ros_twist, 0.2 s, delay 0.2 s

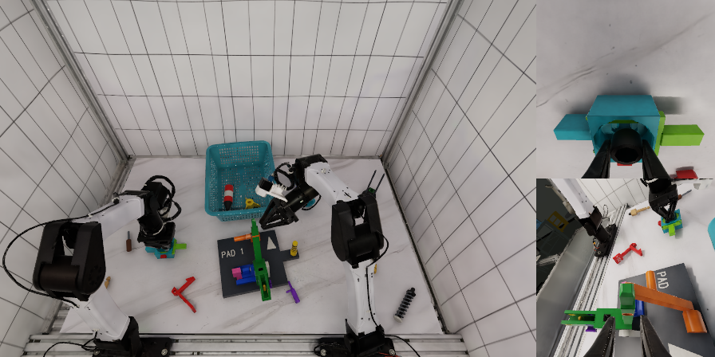R 301 -52 183, -43 79 -43, 84 19 -50, 22. L 300 282 47, -1 1 -100, 5 -100 -1, 25. Camera -123 -60 886, 65 0 -76, 0 -100 0

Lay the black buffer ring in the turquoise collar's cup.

right_twist: {linear: {x: 0.000, y: 0.000, z: 0.000}, angular: {x: 0.00, y: 0.00, z: 0.00}}
right_gripper: {position: 0.022}
left_twist: {linear: {x: 0.002, y: -0.001, z: 0.000}, angular: {x: 0.00, y: 0.00, z: 0.00}}
left_gripper: {position: 0.014}
